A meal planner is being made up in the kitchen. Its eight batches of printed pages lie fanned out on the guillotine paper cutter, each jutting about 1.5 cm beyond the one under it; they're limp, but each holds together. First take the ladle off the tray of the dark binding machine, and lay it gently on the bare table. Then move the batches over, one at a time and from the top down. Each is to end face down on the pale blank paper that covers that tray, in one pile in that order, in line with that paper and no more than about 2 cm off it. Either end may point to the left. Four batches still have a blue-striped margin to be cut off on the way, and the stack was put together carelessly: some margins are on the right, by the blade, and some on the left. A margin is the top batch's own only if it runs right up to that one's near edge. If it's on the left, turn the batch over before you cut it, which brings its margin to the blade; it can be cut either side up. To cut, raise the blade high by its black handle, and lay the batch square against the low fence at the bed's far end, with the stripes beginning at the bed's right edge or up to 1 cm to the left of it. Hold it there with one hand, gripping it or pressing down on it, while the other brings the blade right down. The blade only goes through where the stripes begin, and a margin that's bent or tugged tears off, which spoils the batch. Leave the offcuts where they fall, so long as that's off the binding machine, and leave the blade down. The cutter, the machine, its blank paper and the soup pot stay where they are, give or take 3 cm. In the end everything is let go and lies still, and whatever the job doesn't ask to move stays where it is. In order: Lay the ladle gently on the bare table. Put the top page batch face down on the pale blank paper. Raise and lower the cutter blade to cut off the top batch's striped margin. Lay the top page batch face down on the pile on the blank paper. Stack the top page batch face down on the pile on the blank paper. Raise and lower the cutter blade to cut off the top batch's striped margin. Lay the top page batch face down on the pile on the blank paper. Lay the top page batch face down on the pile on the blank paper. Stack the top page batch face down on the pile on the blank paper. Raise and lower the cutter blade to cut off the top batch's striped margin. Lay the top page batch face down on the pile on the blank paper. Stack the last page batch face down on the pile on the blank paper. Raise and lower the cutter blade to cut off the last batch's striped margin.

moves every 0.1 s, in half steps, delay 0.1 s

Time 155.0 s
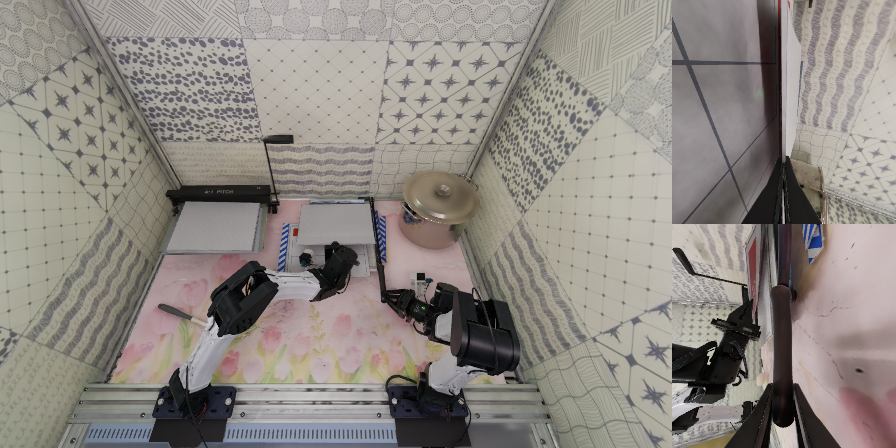C550 R541710352423530556532595494022 L502702396500532595497405532002

R493512492510494502500
R493506494507494504500
R493502492505496503500
R495502493
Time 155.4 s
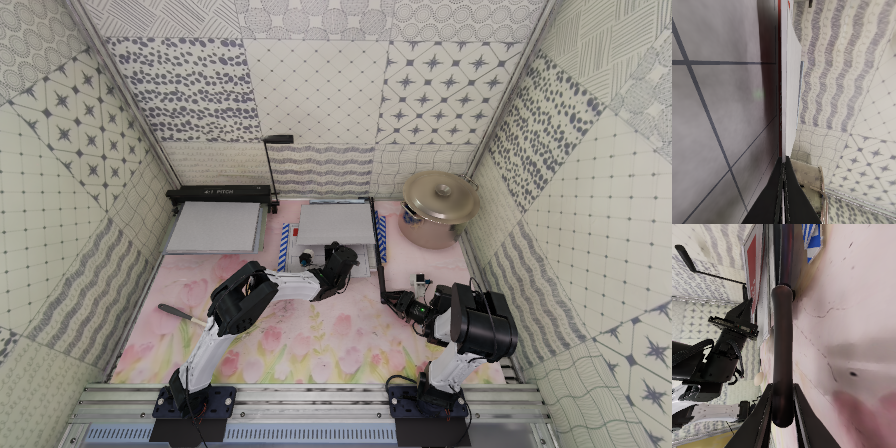C550 R541711352423528557532595497022 L502702396500532595497405532002

R495502493
R495502493
R493502492
R495502493
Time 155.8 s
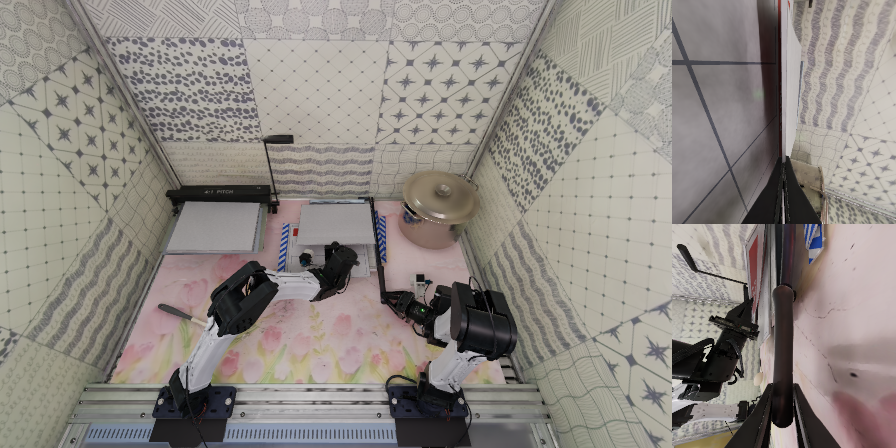C550 R541711352423527557532595498022 L502702396500532595497405532002

R495502495
R497502495
R497502495
R497502493500496502514 L498476491514500501498
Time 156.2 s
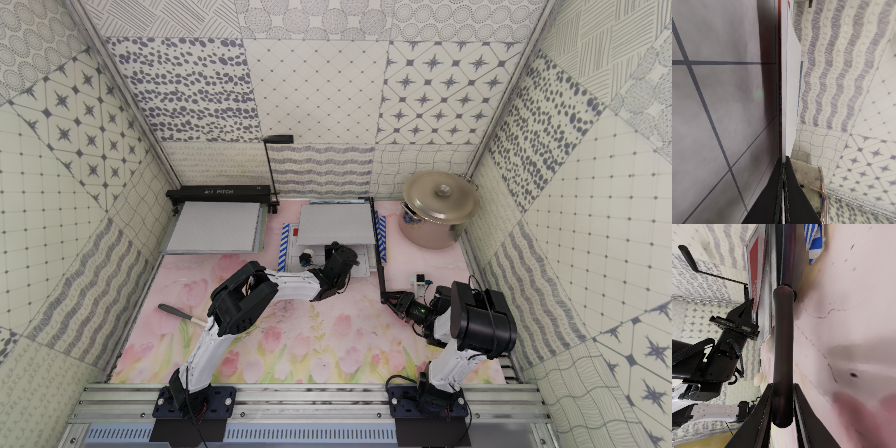C550 R541711352423527557532595498022 L502702396500533595497405532002

R495502493500496502510 L494448480526500501498
R495504493497496504505 L480422479531498500498
R492508488491496504500 L473400482531498496498
R494510489491496506500 L481406492526498493498
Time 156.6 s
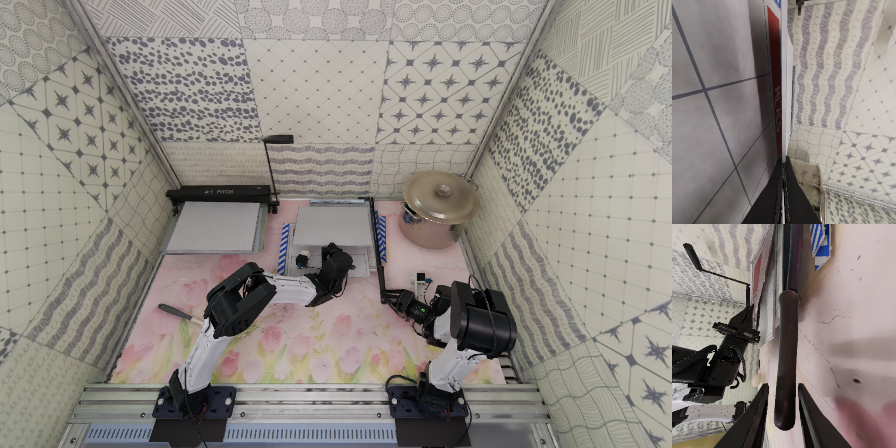C550 R541711353423526558533594501032 L499697393499525597500403525002

R494508489491496506500 L469410493522498494498
R494504491493498505500 L458422493517498495498
R495502493495498503500 L453434490513498499498
R497500495 L442436494513498497498
